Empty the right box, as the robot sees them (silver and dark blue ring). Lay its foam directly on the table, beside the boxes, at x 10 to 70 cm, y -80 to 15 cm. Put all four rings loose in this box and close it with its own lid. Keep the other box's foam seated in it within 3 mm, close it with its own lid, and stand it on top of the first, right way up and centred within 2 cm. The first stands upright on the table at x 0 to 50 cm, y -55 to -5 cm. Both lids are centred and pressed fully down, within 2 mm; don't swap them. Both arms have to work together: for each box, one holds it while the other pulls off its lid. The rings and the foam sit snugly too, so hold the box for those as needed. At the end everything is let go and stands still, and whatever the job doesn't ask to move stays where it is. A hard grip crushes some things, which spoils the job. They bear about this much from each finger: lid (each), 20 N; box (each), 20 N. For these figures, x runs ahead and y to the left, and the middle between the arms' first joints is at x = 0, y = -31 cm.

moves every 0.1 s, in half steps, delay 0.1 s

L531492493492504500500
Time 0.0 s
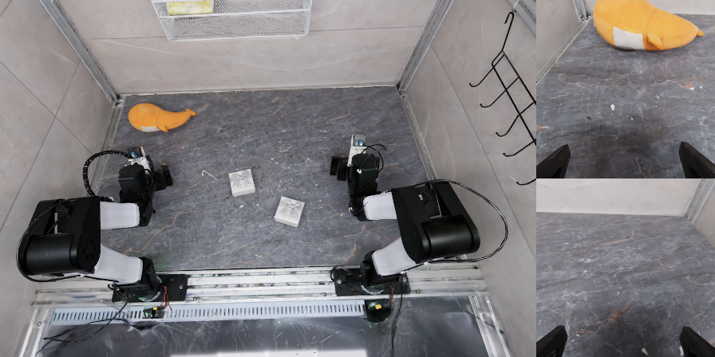C561 R562693377511541591599492491095 L397699371477549584597504524095

L560484484484508500500
L605468473473512500500
L623458464465512500500
L632468452453510503500
L624486435444506505500
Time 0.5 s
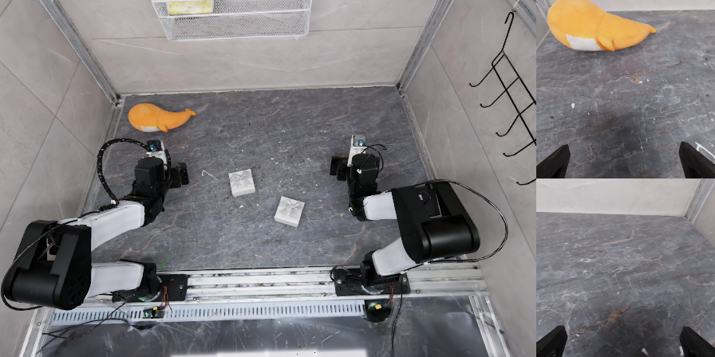C561 R562693377511541591599492491095 L418691369490556582599504510095

L620504424439502511500
L615510421439500513500
L613520421438502515500
L611520424440502514500
L614520427442504514500
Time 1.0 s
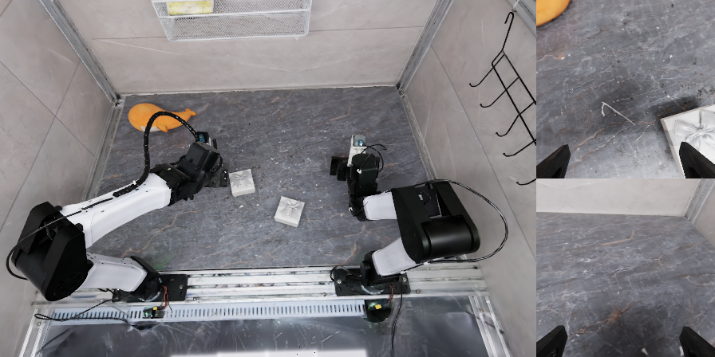C561 R562693377511541591599492491095 L452687360499579561600506493095

L620522428441508512500
L624526425441510512500
L626528425441512510500
L625528423443512510500
L625526423443514512500
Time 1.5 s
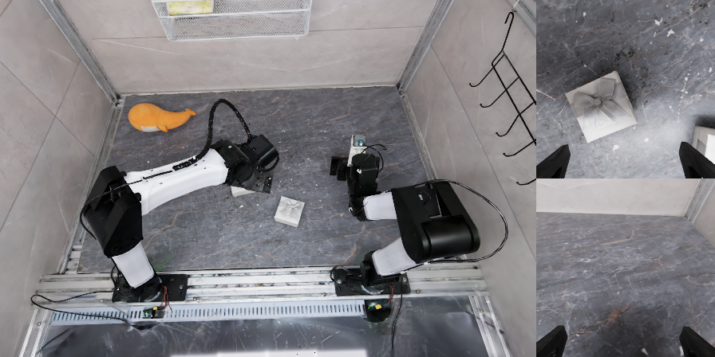C561 R562693377511541591599492491095 L483689351502594534598505480095

L610522428446512513500
L597520432449512512500
L563518438456510515500
L535516442463508515500
L503514454471504517500
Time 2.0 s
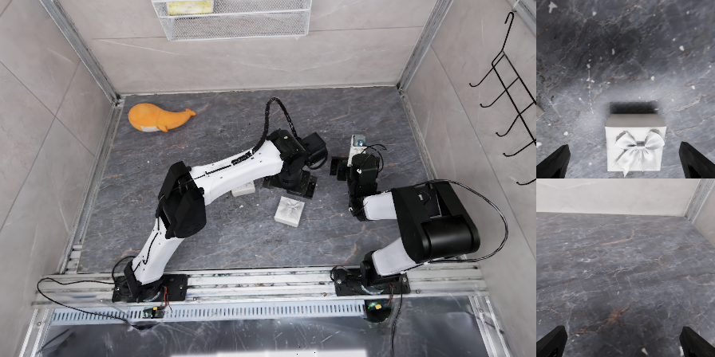C561 R562693377511541591599492491095 L512692344506599510595497469095

L483510463479500515500
L473510474485498516500
L476508479491498513500
L482508486492498510500
L485508487494500510500
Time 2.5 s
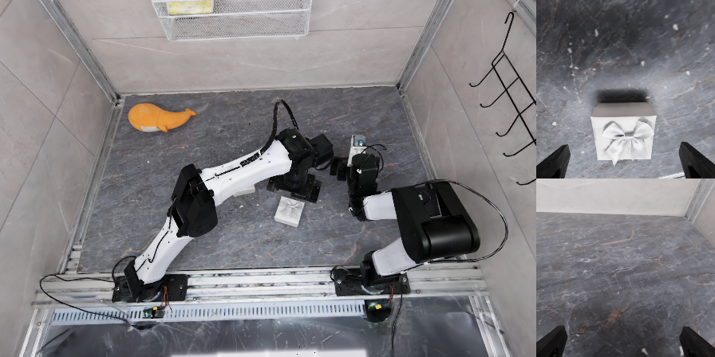C561 R562693377511541591599492491095 L513693340503600502595497468095

L487506489496500507500
L492506494498500507500
L497504497
hold
hold
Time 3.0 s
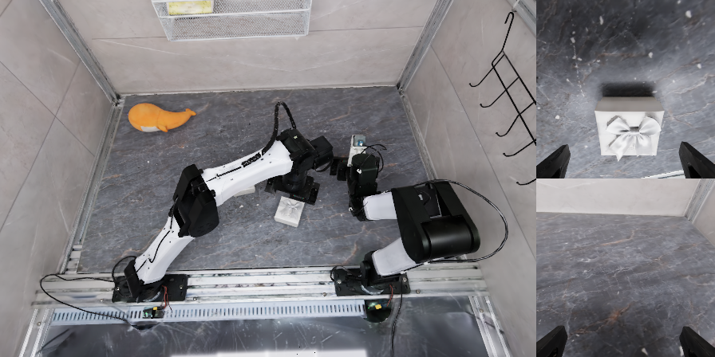C561 R562693377511541591599492491095 L511693339499600499595500468095

hold
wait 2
L499506488
L496512474
L494516466
L499500471504502493500
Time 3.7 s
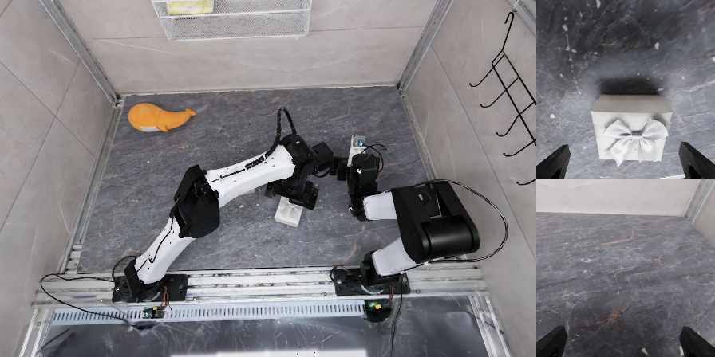C561 R562693377511541591599492491095 L509698336495600496595504468095

L510492491509500486500
L514498505508500484500
L513508511509498486500
L511518510507498488500
L511512510506498490495
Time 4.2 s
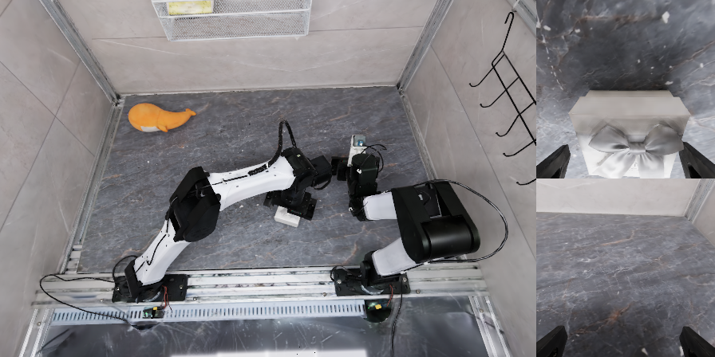C561 R562693377511541591599492491095 L509704332495600496594504467095

L511504510506500490495
L511494510506500490495
L506492507504500493495
L501490506504500493495
L501488506504500493495
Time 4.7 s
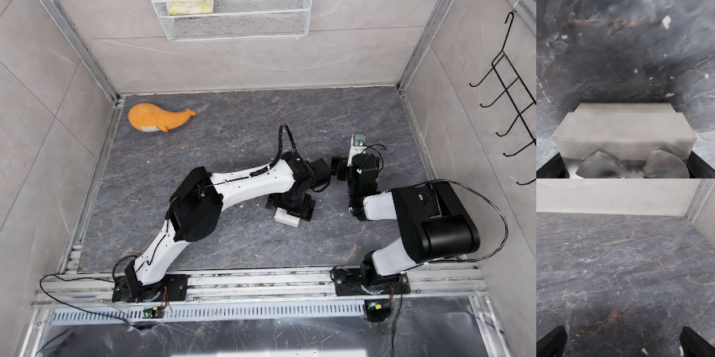C561 R562693377511541591599492491095 L510707332497600498594502467086

L501488504503500495495
L503482505504500493495
L504480507504500493495
L501482506503500495495
L503488503503500497495
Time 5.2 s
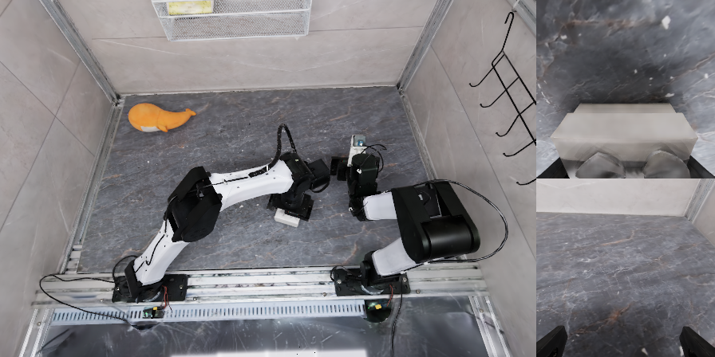C561 R562693377511541591599492491095 L510707333499600498594501467077

L500496502502500500495
L500500500500500500495
L499500502
hold
hold
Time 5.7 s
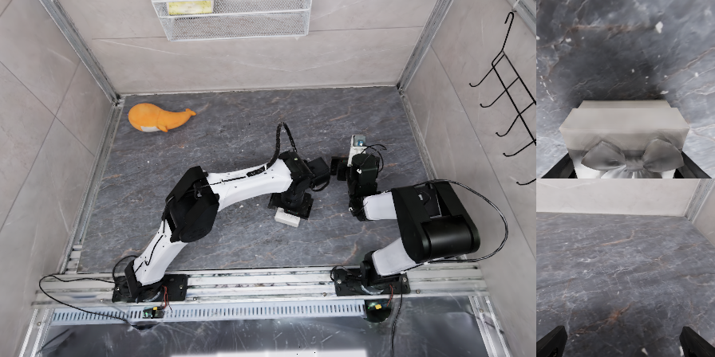C561 R562693377511541591599492491095 L510706333500600499594500467073

R469494501500492502500 L486476503500500500507
R439486502502482501500 L473450507
R392474503503470505500 L448420506
R366460507508462506500 L426400508498500500500
R351444513511458510500 L388420506492502492500
R349440514511458512500 L361452505488506482500
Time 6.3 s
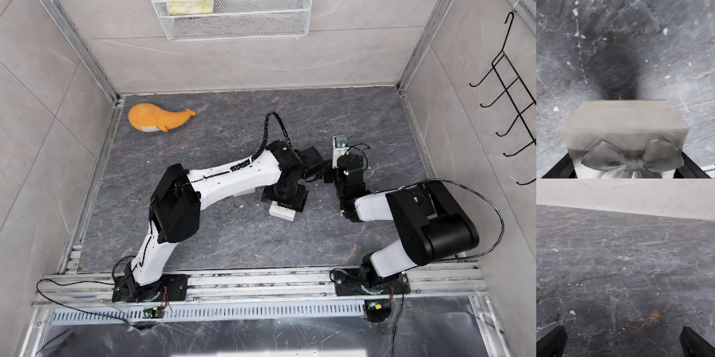C561 R545692377495542591599492509095 L504694335503600501595497468073

R348444508509458512500 L346484502481508474500
R345452498507456513500 L365492510483512463500
R344466484505454511500 L384494513485516456500
R345474471504452509500 L392492512489520453500
R347476454504450509500 L391492508489522453500
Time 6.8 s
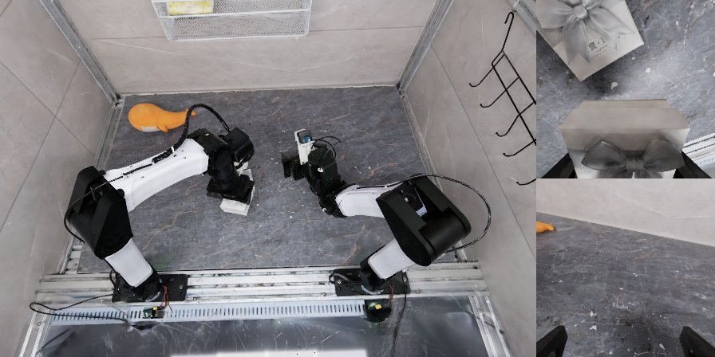C561 R513683376465535587592497538095 L469689336517598492595482473073

R351474443507450511500 L390492504488524451500
R355474428509450512500 L395490500487524454500
R359472419510450514500 L400490493485526456500
R367474409512452514500 L424490485487526462500
R372472403512454516500 L446492480488524466500
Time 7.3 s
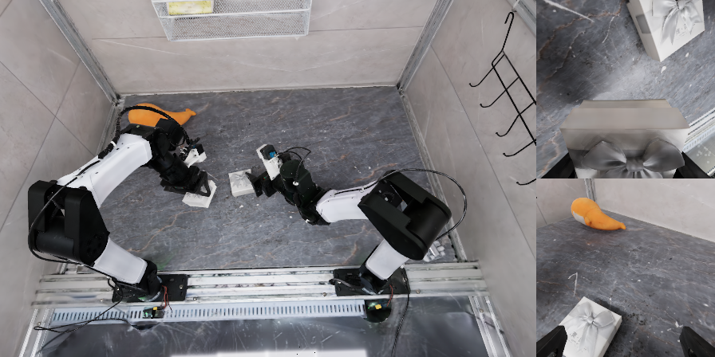C561 R485684361438534570575500566095 L441687341538591487587460473073

R375472398512454516500 L481496480488522474500
R379472397512456516500 L504498483489518478500
R389470407512460516500 L516496488492512483500
R402470417510464516500 L517494494492508485500
R423472438510472514500 L515496494493504487500
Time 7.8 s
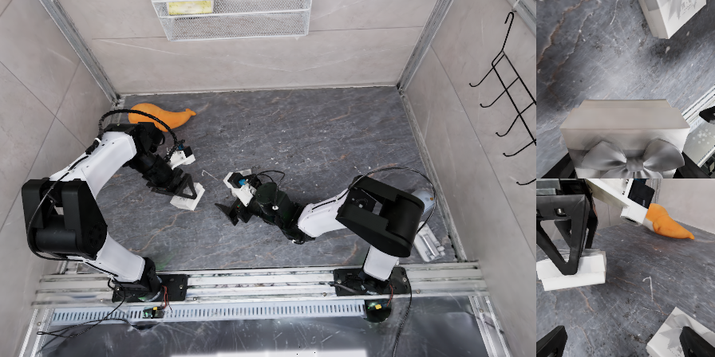C561 R462685340418529549552500586095 L435687339544588481581452466073

R439474451507478513500 L516496496493502487500
R460474472507486511500 L512496497494502491500
R474474486507492511500 L508496498494500493500
R483476496506496509500 L504496499
R485478497504496507500
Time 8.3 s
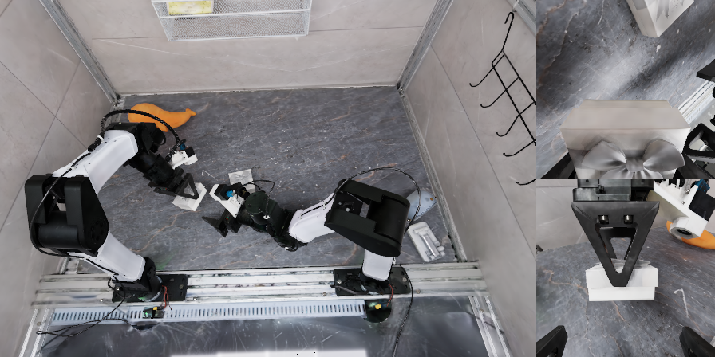C561 R454684332412526541542500591095 L437687339548585478578447466073

R487480497504496507500
R487480497504496507500
R489484498503496505500
R491490498
R496496499
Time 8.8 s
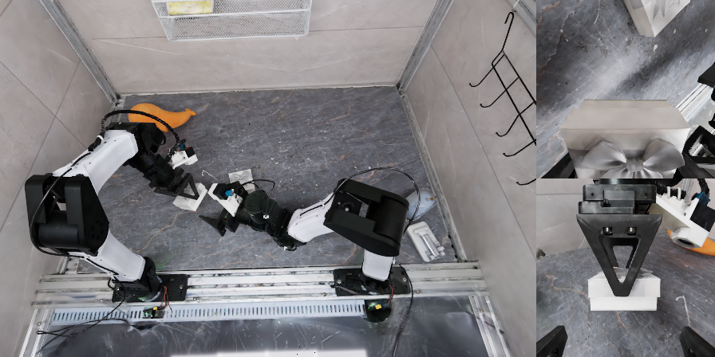C561 R453682332411523540541500591095 L437686338549584477577446467073

hold
hold
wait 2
R482512512500502498495
R463520525499502496495
R448530533499502496495
